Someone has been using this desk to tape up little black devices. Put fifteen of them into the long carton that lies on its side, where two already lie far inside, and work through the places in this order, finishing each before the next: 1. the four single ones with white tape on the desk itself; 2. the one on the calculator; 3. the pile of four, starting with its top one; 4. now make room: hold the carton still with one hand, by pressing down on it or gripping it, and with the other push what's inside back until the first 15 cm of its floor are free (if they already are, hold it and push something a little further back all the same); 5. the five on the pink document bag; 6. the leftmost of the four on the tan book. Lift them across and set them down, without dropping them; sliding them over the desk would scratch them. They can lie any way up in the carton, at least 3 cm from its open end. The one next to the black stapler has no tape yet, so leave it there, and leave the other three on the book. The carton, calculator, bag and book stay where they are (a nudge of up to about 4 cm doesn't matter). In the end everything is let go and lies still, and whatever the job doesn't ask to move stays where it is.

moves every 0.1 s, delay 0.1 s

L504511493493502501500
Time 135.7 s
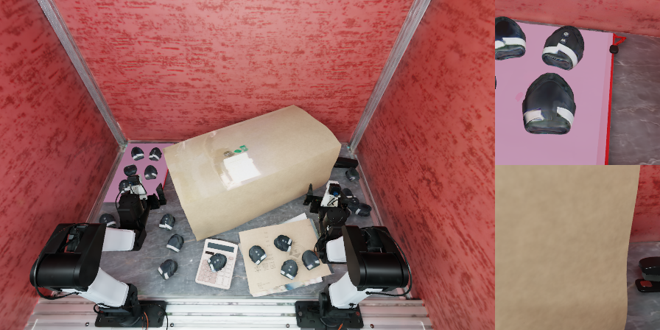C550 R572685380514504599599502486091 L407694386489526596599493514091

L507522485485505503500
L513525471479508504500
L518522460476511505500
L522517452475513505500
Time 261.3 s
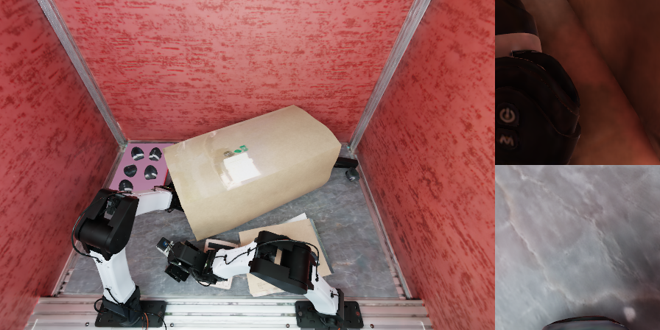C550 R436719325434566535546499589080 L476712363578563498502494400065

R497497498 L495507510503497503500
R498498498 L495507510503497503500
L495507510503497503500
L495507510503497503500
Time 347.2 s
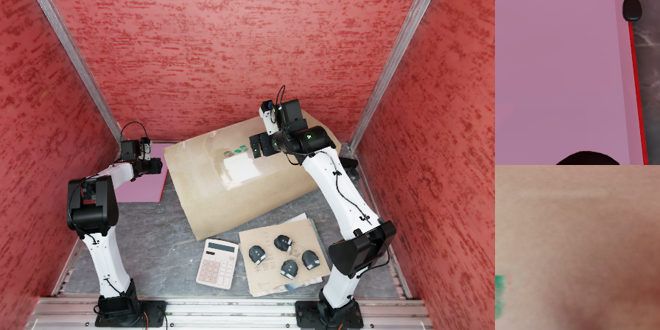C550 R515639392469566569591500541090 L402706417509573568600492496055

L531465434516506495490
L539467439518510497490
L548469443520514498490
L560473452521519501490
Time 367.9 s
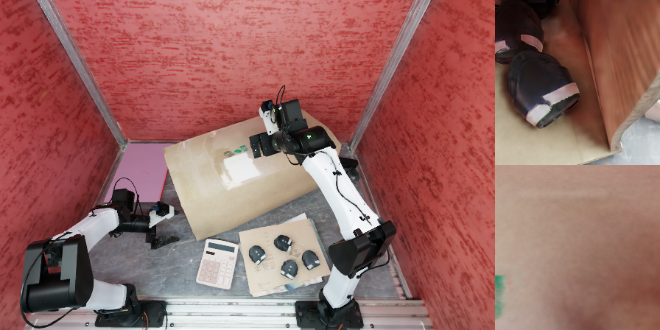C550 R515639392469566569591500541090 L443695342581554521523502403090

L508500455489482515500
L516501458486484515500
L524501467483486514500
L527501476482485514500
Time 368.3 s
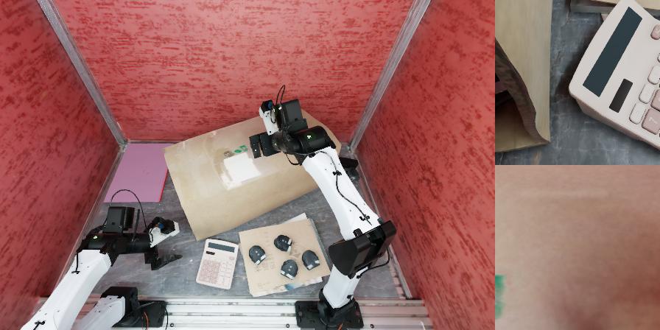C550 R515639392469566569591500541090 L450690326572565524530503405090

L531500487480482515500
L534493497483479516500
L539490506486473517500
L542491510489469518500
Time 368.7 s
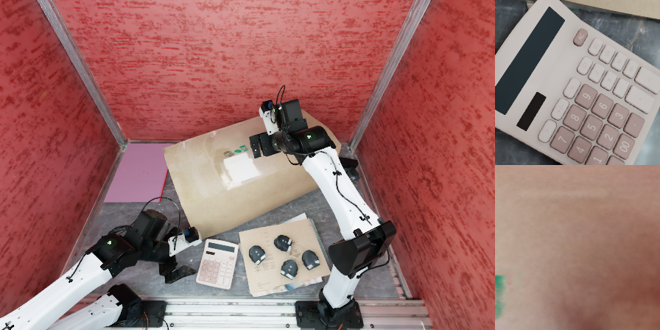C550 R515639392469566569591500541090 L464689316559580510533487407090

L546491514495463517500
L549490518500459516500
L554486520507456511500
L557485522512455508500
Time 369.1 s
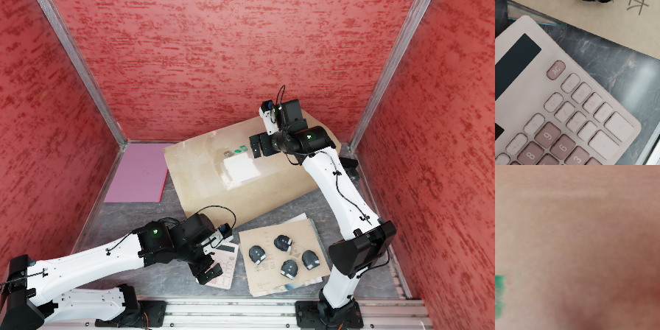C550 R515639392469566569591500541090 L483688315538592514558489419090

L554486520514460503500
L549487518515465500500
L537489514512477498500
L530491509510486497500
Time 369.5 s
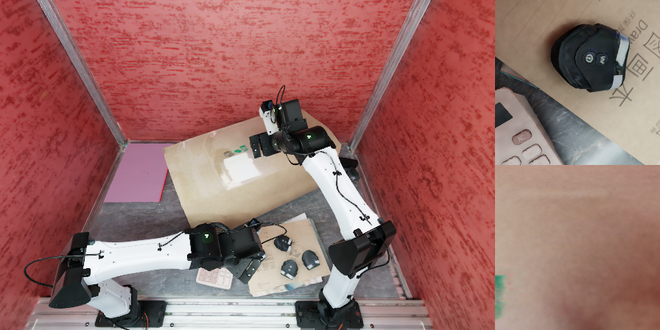C550 R515639392469566569591500541090 L501686317527591531579497438090

L515494508508492497500
L507495507507495498500
L503496508506496499500
L503496508506497499500
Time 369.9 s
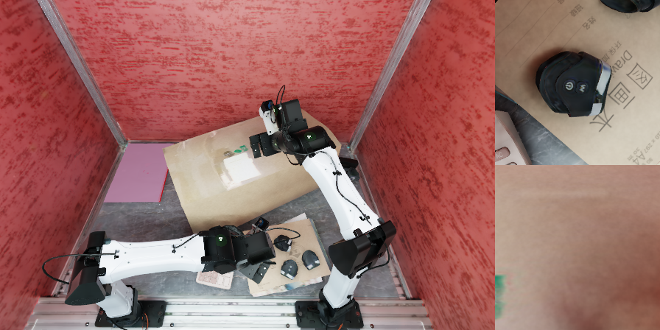C550 R515639392469566569591500541090 L504685317527590533581497442090

L503496508506497499500
L504495508506497499500
L504496507506498499500
L504497505504499499500
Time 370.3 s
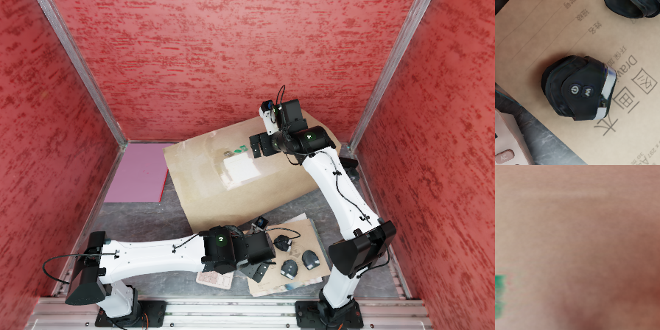C550 R515639392469566569591500541090 L505684318526589537582499443090

L503498503503499499500
L502499502
hold
hold
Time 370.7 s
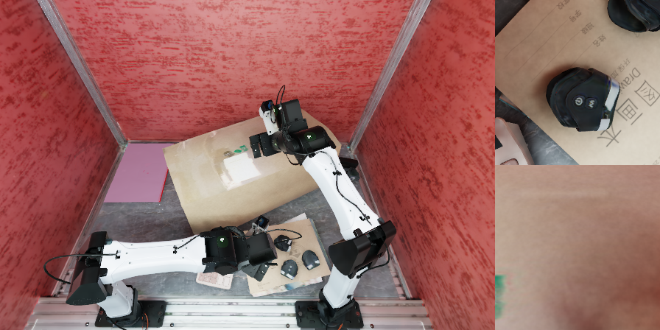C550 R515639392469566569591500541090 L505684319527588539583500444090

hold
hold
hold
L495503503501490501500
L490505507503478502500
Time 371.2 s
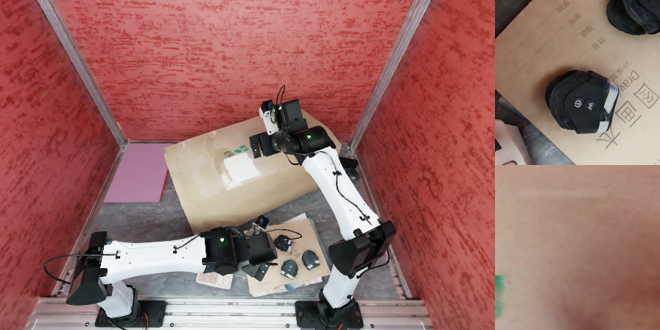C550 R515639392469566569591500541090 L505684319527588540584500445090

L493511508508467501500
L496515508511460501500
L501520507515458498500
L504520509519457496500
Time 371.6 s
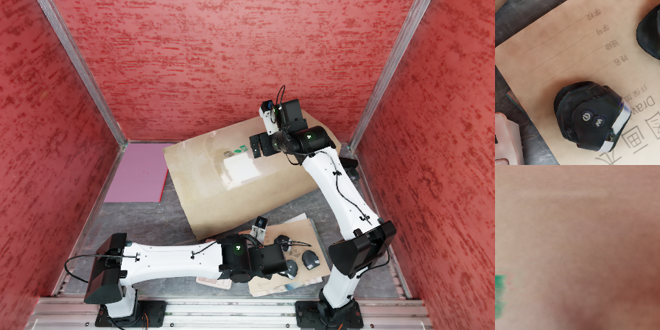C550 R515639392469566569591500541090 L509689319512584553597502474090

L511527513521462491500
L519533516522466487500
L512541518514480493500
L507543519506493499500
